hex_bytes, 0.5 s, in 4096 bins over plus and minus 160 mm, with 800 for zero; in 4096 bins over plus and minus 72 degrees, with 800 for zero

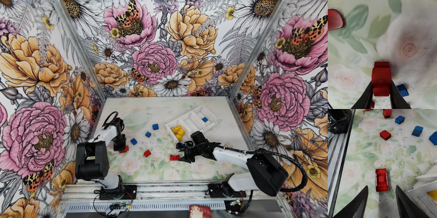R 100 831 326, -72 69 5, 8 2 100, 56. L -271 847 380, 1 100 -1, -17 1 99, 30. Camera 887, 0 76 65, 100 0 0

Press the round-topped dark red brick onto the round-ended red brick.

6E27F691581A8037EC68B800800800800800800C99
